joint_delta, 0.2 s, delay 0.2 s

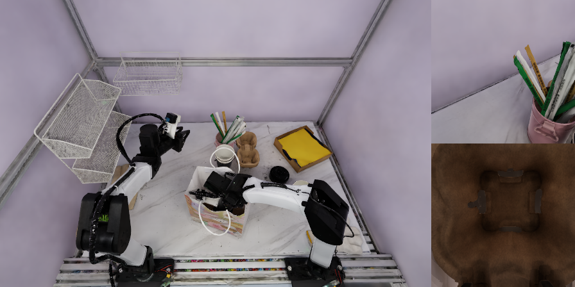R joints 57 106 75 -46 -5 -11, 190 35 62, 4 23 -97, 94 -34 -4, 41. L joints -6 89 58 16 28 7, 459 177 247, 80 -56 -23, -57 -82 1, 30. Camera -119 58 876, 63 -1 -78, -1 -100 0

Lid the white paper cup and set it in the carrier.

R501494591381506506499 L500500500500500500499
